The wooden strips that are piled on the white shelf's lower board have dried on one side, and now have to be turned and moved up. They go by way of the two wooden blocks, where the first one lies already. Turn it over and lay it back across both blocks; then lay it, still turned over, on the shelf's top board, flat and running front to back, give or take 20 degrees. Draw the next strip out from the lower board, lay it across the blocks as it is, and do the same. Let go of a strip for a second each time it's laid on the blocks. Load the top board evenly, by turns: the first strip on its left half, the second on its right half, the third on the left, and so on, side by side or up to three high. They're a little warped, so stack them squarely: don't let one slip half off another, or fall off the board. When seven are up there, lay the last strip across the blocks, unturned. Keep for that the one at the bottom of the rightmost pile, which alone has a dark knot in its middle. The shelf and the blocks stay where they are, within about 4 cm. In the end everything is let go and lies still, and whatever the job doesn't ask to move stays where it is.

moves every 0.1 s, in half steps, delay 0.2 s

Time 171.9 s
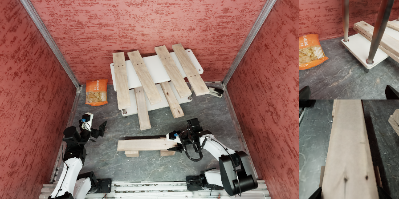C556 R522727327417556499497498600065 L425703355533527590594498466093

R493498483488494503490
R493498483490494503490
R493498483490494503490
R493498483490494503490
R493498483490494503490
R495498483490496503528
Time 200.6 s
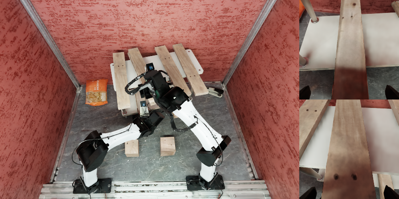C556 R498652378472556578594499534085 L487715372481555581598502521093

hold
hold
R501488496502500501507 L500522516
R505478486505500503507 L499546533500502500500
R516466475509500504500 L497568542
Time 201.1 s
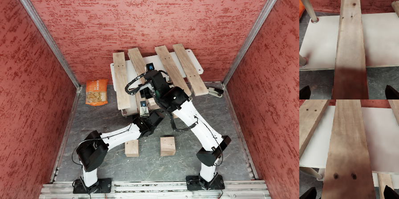C556 R498652378472556578594500534087 L487715372481555582598502521093

R525452462512500505500 L498576540
R552456455511500503500 L509546527502506493500
R570466459509502502500 L519514518504508491500
R555486475 L518496512504508491500
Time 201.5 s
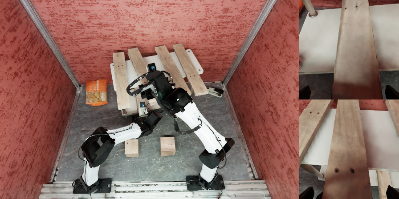C556 R501647373470553579594501534091 L484727377478555581597506523093

R556496483 L514500507500506494500
R560508486 L510500506498504494500
R549514489 L510500506498504494500
R554500484502498499500 L510500506498504494500
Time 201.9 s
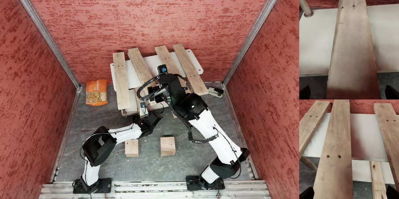C556 R512645367472553580594501533091 L485726378480554582598504521093

R556494479 L507498504
R546502486499496498500 L507498502
R553502482 L504498501
R556510477497494497500
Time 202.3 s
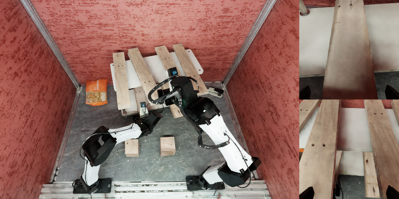C556 R521644365472552581595501532091 L486727378483555582598502520093

R547518481495496495500 L501496502
R552514476495496495500 L501496502502500499460
R555516475495494495500 L501496502502500499460
R547524481495494495500 L500496500500498500474
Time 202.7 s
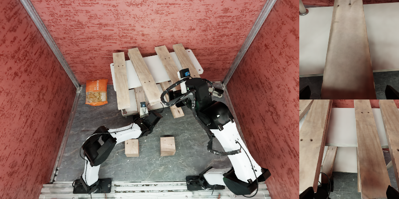C556 R531641361472551581595502532091 L486727378483555582598501519074

R552522476495494495500 L502480506507500502487
R553520474495492495500 L504460514516500504487
R540520481493492496500 L504460514516498504487
R542520480493492496500 L508432523528498503490
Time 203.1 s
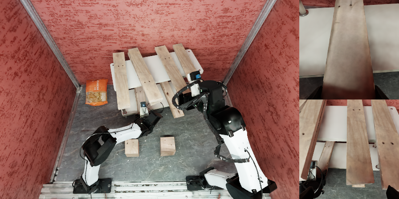C556 R542642357473552581595501531091 L486726379483555582598502518061

R540524479493490496500 L511404532540496504490
R540526479493490496500 L510390537546494502490
R547530475493490496500 L508374537552492503490
R549532473493488498500 L507364533556490502490
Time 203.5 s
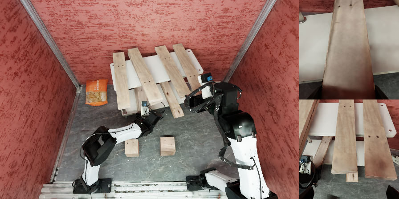C556 R552642354475552581596501529091 L488723381485550585599505515061

R551546474496488499500 L503382510547494498490
R545554474496486501500 L496402485538496494490
R527560478501482502500 L487424460527512493490
R519558487504480501500 L488422454522526488490
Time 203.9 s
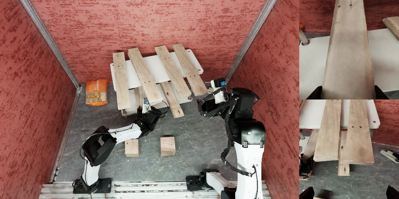C556 R564646349477554581596501527091 L488716384485537592599508513061

R509558494507480502500 L490416455521538484490
R504554501511482503500 L506412459521546478490
R498552507513482503500 L508416461519550476490
R496550509515484502500 L510422460517552479490
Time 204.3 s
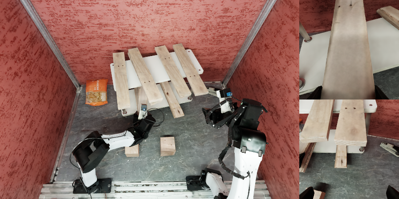C556 R569656346474553580596503529091 L484717373499539592599512496061

R495546512515486502500 L512426460517556479490
R495544514515488502500 L516426459517558479490
R493542514515490502500 L517426456519560476490
R496544516513490503500 L521424453519560476490
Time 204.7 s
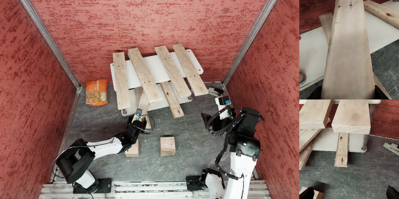C556 R570665345470549582594503533091 L481718365522544587595510471061

R496544516514492505500 L524422450519562476490
R498546517514492505500 L526422450519562476490
R496546518514492505500 L525426446519564478490
R496544518514494505500 L521436441518566481490
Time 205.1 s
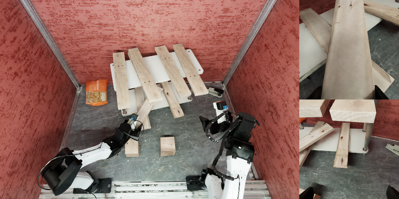C556 R569673346468545583594502535091 L479718356545546577585505448061

R495544520512494505500 L520446435514566484490
R495544520512494505500 L519448431514568484490
R495544522512494505500 L520450426514570484490
R495544522512494505500 L519452423515572486490
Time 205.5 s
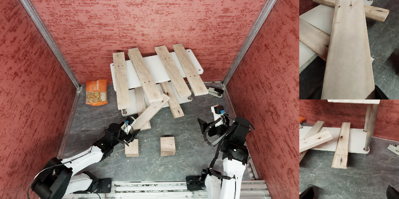C556 R569680347467541585593501536091 L477718348564547561569500428061

R496544524512494505500 L518456419515572486490
R494542524512494505500 L517460415515574486490
R495542526512494505500 L514466413513574486490
R493542527512494505500 L511468410511576487490
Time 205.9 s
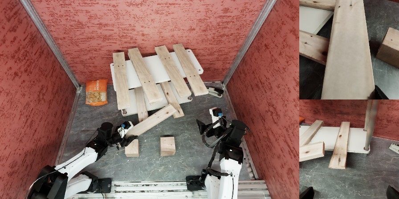C556 R570688350466537586593502536091 L475718339578546541548496412061

R491540527514492505500 L510470413511574487490
R489542530512492505500 L510468419511574487490
R491534527512494505500 L513482439510560491490
R490524523511494503500 L515494455507544494490
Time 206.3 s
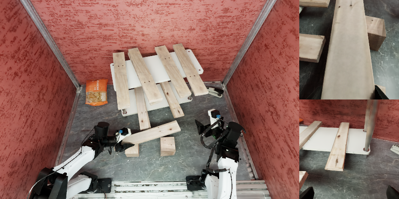C556 R570694353465534587593501537091 L473720330585548520526495403061

R491518519511494503500 L514500467505530495490
R491512515509496502500 L517494479505522495490
R492514510505496503500 L518482489506518490490
R491516506 L517480495508514492490
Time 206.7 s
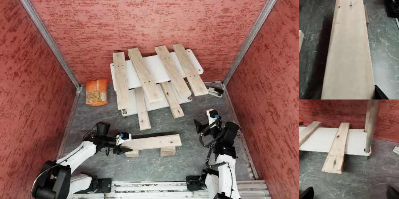C556 R570699357463530588593501538091 L472726324584554505509494401061

R493520506 L518480499508512492490
R491524504501496502500 L518484499507510494490
R491526504 L518488499505510495490
R493526504 L517488502505510495490
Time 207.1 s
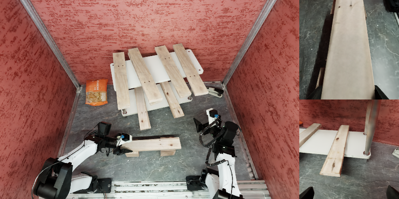C556 R570699358463528588592501538091 L472728324583556503507495400061

R495524503 L517488502505508495490
R494520502 L515488500504508493490
R493518498 L512486499504506493490
R493518498 L512486497502506493490
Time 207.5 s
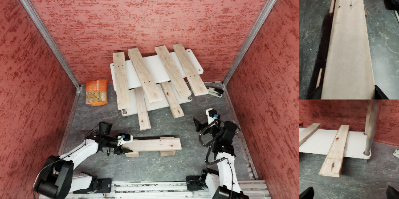C556 R570700359463528588592500539091 L473728324583556503506496400061

R493520496 L512486497502506493490
R493520496 L512486497502506493490
R493518498 L512486497502506493490
R496510499 L510486497502506493534
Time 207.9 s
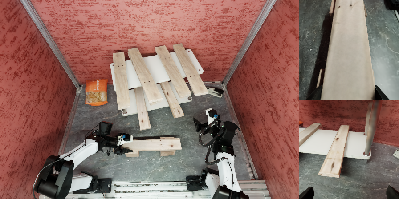C556 R569701359462528588592500539091 L473728324583556503505496400061

L508486500502504493534
L506490498501502496522
L500500494
L498504492
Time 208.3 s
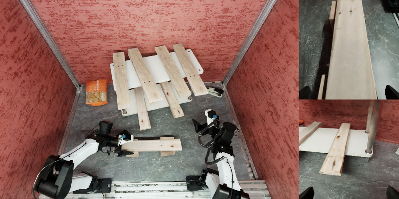C556 R569702359462528588592501539091 L475726325584554502503499400093

L497504495
L497506495
L497506495
L497506495
L497506495
L497506495
L497506495
L497506497
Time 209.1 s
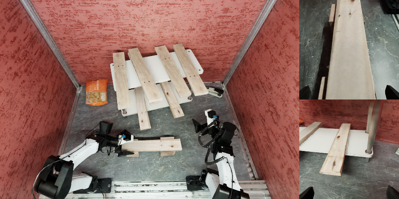C556 R569702359462528588592501540091 L475725324585553502503499400093

L498504499
hold
hold
hold
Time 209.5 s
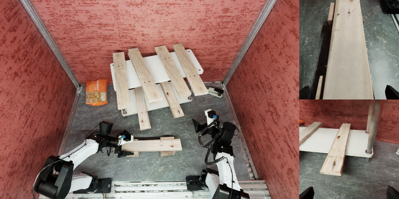C556 R569702359462528588592501540091 L475726324584554501503498400093

L507474502500500506500
L515446502501500510500
L545448507502500522500
L567466511503498534500
L554496510499494535500
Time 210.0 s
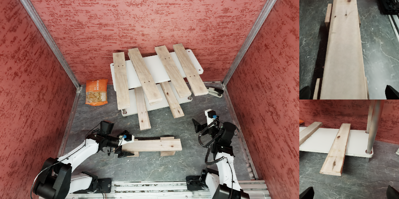C556 R569702359462528588592501540091 L478720323583556500501498400093

L552516517497486542500
L554520525498484548500
L550512526501486541500
L555514527504486540500
